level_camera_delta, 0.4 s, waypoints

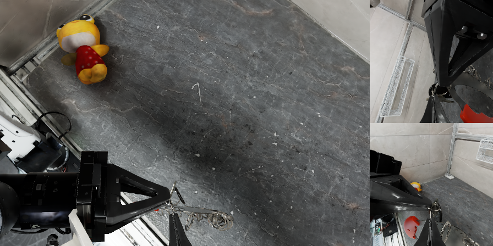R -10 379 -27, -23 19 95, 97 -1 24, 1. L -34 375 8, 97 25 3, -21 86 -46, 2. Camera 750, 0 97 26, 100 0 0

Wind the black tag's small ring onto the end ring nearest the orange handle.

R500499500500501500499 L500506499501500501498
